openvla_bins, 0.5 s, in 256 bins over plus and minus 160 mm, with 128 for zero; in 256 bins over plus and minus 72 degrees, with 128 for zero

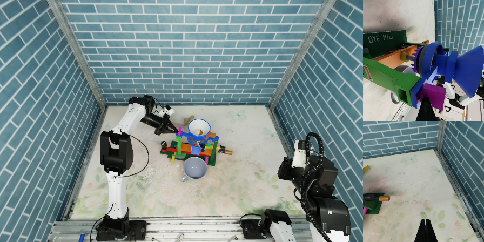R 396 146 676, 16 -31 94, 98 15 -11, 2. L -26 49 854, 87 43 24, 45 -49 -74, 0. Camera 903, 1 -64 -77

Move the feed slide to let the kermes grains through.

114 115 149 116 120 105 118 125 125 126 128 128 127 0
